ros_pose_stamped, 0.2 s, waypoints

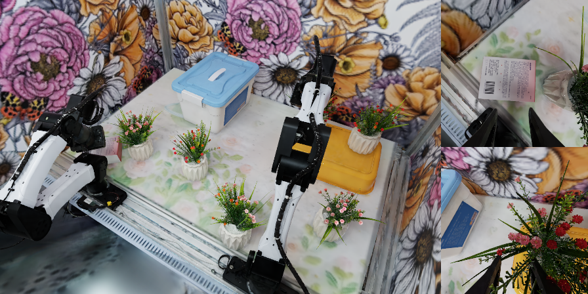R 550 -180 211, 63 31 -71, 26 -95 -18, 39. L 91 374 115, 41 37 -84, 71 -70 3, 45. Camera -265 -341 810, 59 35 -73, 51 -86 0
right_pose: {position: {x: 0.5496, y: -0.1798, z: 0.2107}, orientation: {x: -0.921, y: -0.089, z: -0.356, w: 0.133}}
right_gripper: {position: 0.0387}
left_pose: {position: {x: 0.0909, y: 0.3738, z: 0.1148}, orientation: {x: -0.883, y: -0.372, z: -0.271, w: 0.095}}
left_gripper: {position: 0.0449}

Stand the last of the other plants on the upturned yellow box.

right_pose: {position: {x: 0.4862, y: -0.1273, z: 0.1878}, orientation: {x: -0.922, y: -0.209, z: -0.298, w: 0.128}}
right_gripper: {position: 0.0471}
left_pose: {position: {x: 0.0909, y: 0.3737, z: 0.1149}, orientation: {x: -0.882, y: -0.372, z: -0.272, w: 0.095}}
left_gripper: {position: 0.0445}
